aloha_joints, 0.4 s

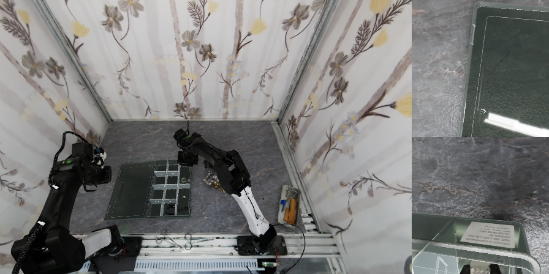R joints 39 134 114 -58 -7 40, 372 35 45, 7 22 -97, 1 -98 -22, 13. L joints 16 67 59 -64 3 5, 238 365 162, 32 5 -95, 16 -99 0, 20. Camera -130 -74 887, 64 0 -77, -1 -100 0
[0.283, 1.166, 1.034, -1.109, 0.054, 0.082, 0.22, 0.688, 2.334, 1.985, -1.014, -0.130, 0.705, 0.14]

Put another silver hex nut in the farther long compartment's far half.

[0.283, 1.166, 1.034, -1.109, 0.054, 0.082, 0.21, 0.694, 2.331, 1.937, -0.927, -0.131, 0.713, 0.00]
